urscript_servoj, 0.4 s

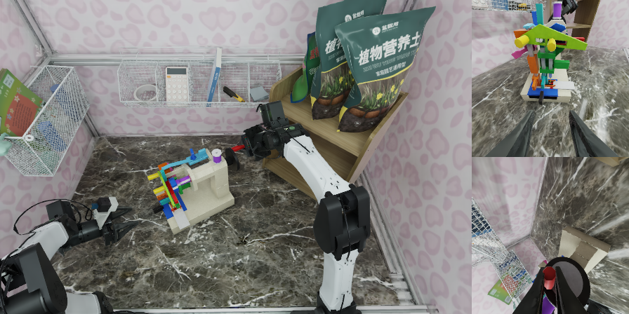R joints 19 111 105 -42 -23 82, 473 -75 223, 46 57 -68, -62 -34 -71, 16. L joints 29 80 37 -35 71 78, 272 270 130, 51 -80 -30, -84 -54 -1, 49. Camera -122 -55 879, 64 0 -77, -1 -100 -1
servoj([0.3231, 1.9389, 1.8406, -0.7262, -0.3950, 1.4314]) # right
rq_move(212) # right
servoj([0.5028, 1.3898, 0.6517, -0.6073, 1.2465, 1.3532]) # left
rq_move(121) # left

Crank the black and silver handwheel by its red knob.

servoj([0.3166, 1.8760, 1.7676, -0.7887, -0.3988, 1.4240]) # right
rq_move(231) # right
rq_move(120) # left
